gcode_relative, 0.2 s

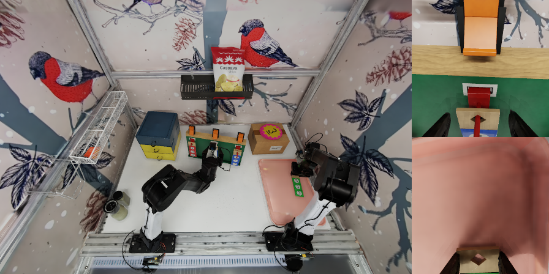R 332 -458 17, 11 -3 -99, -20 -98 0, 42. L 423 16 153, 98 -18 -12, -18 -98 1, 59. Camera -116 61 899, 64 0 -77, -1 -100 -1

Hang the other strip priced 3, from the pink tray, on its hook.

T1 G91 G1 X-10.9 Y5.4 Z41.2 A-1.1 B-7.8 C0.4 S36.5
T2 G91 G1 X-3.7 Y0.4 Z0.4 A0.0 B0.0 C-0.3 S59.9
